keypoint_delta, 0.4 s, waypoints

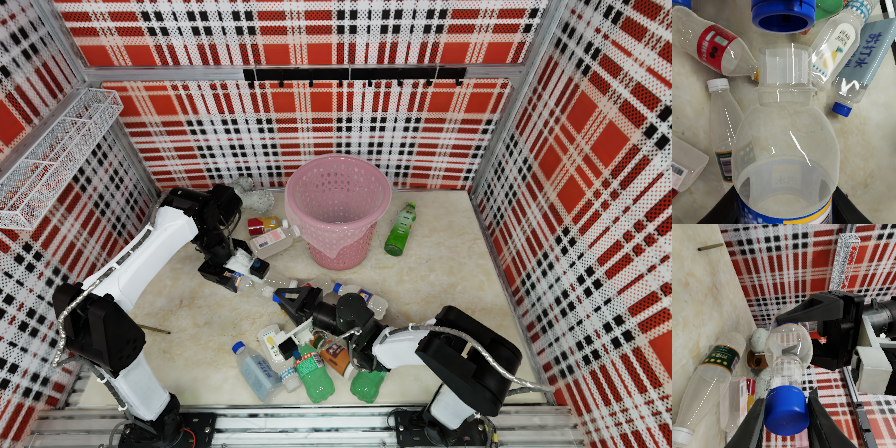R -125 693 355, -91 1 42, 3 -99 10, 29. L -232 693 402, 20 97 -10, -41 -1 -91, 48. Camera 878, 0 77 64, 100 0 0

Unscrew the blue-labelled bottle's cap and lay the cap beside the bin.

R504499497500471501498528495 L500500500518500539483500461
